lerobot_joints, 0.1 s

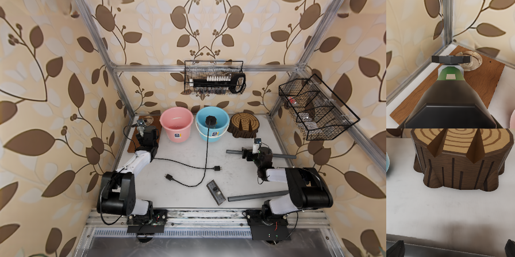R joints 1 86 20 39 0 0, 371 -298 74, 89 2 -46, 3 -100 1, 93. L joints -6 81 47 7 -34 -17, 415 360 195, 78 48 -39, 53 -85 1, 62. Camera -126 64 888, 63 1 -77, 0 -100 -1
{"right_j1.pos": 1.2, "right_j2.pos": 85.8, "right_j3.pos": 20.0, "right_j4.pos": 39.1, "right_j5.pos": 0.4, "right_j6.pos": -0.3, "right_grip.pos": 100, "left_j1.pos": -6.0, "left_j2.pos": 81.4, "left_j3.pos": 46.7, "left_j4.pos": 6.6, "left_j5.pos": -33.9, "left_j6.pos": -16.6, "left_grip.pos": 66}

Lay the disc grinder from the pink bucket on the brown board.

{"right_j1.pos": 1.2, "right_j2.pos": 85.8, "right_j3.pos": 20.0, "right_j4.pos": 39.1, "right_j5.pos": 0.4, "right_j6.pos": -0.3, "right_grip.pos": 100, "left_j1.pos": -11.1, "left_j2.pos": 77.3, "left_j3.pos": 38.5, "left_j4.pos": 3.4, "left_j5.pos": -37.4, "left_j6.pos": -21.4, "left_grip.pos": 61}
